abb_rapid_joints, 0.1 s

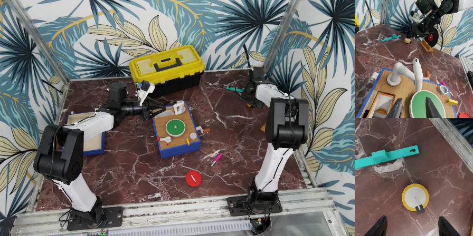R joints -8 112 79 -28 13 25, 460 -406 72, 41 -28 -87, -59 -81 -2, 64. L joints -19 101 61 12 58 4, 373 28 191, 16 -95 -25, -90 -25 35, 31. Camera -139 -7 882, 55 -3 -84, -8 -100 -1
T_ROB_R: MoveAbsJ [-8.2,112.0,79.0,-28.5,12.7,25.3], vmax, fine, tool0;
T_ROB_R: g_MoveTo 64.3;
T_ROB_L: MoveAbsJ [-18.7,101.3,61.4,11.8,57.7,4.0], vmax, fine, tool0;
T_ROB_L: g_MoveTo 31.4;

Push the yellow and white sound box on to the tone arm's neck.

T_ROB_R: MoveAbsJ [-9.4,116.0,79.7,-25.2,12.2,24.2], vmax, fine, tool0;
T_ROB_R: g_MoveTo 63.9;
T_ROB_L: MoveAbsJ [-18.7,101.3,61.4,11.8,57.6,4.0], vmax, fine, tool0;
T_ROB_L: g_MoveTo 31.3;
